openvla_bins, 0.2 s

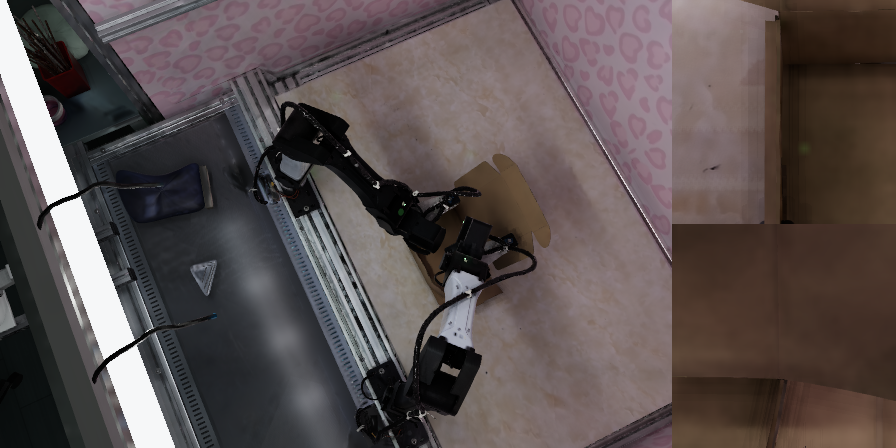R 323 88 1347, 36 2 93, 43 88 -19, 19. L 219 -17 1382, 48 -7 87, 43 89 -17, 5. Camera 1386, 0 -22 -98

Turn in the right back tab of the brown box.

129 129 128 128 127 127 14 128 128 128 128 128 128 0
